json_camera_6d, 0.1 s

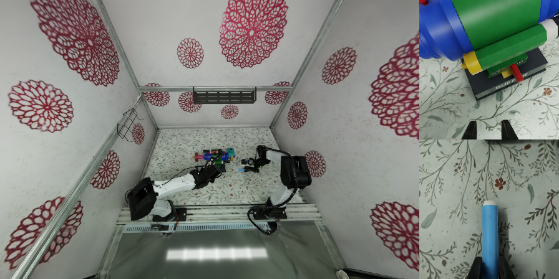R 271 227 921, -57 54 62, -1 -76 65, 14. L 1 218 826, 17 0 99, 93 33 -16, 23. Camera 878, 0 -65 -76
{"right": {"position": [0.271, 0.227, 0.921], "rotation": [-0.818, -0.366, -0.443, -0.012, -0.759, 0.651], "gripper": 0.014}, "left": {"position": [0.001, 0.218, 0.826], "rotation": [0.320, -0.945, -0.059, 0.932, 0.326, -0.160], "gripper": 0.023}}

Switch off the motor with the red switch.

{"right": {"position": [0.271, 0.227, 0.921], "rotation": [-0.819, -0.366, -0.443, -0.012, -0.759, 0.650], "gripper": 0.000}, "left": {"position": [0.047, 0.214, 0.854], "rotation": [0.135, -0.975, -0.175, 0.981, 0.156, -0.111], "gripper": 0.022}}
